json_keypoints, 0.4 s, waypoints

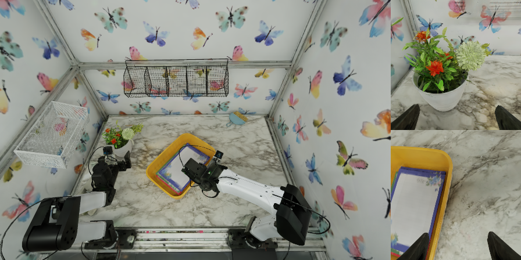R 236 -127 153, 57 -14 -81, -43 -89 -16, 76. L 349 322 146, 98 7 -21, 7 -100 -2, 94. Camera -120 -65 901, 63 0 -77, -1 -100 -1
{"right": {"points": [166.9, -110.5, 249.6, 256.5, -84.4, 160.2, 215.0, -169.6, 145.2]}, "left": {"points": [231.4, 313.4, 170.9, 352.3, 265.0, 145.3, 344.7, 378.5, 147.4]}}

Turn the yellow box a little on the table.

{"right": {"points": [194.6, -53.5, 241.4, 266.6, -32.1, 136.4, 209.1, -106.5, 124.6]}}
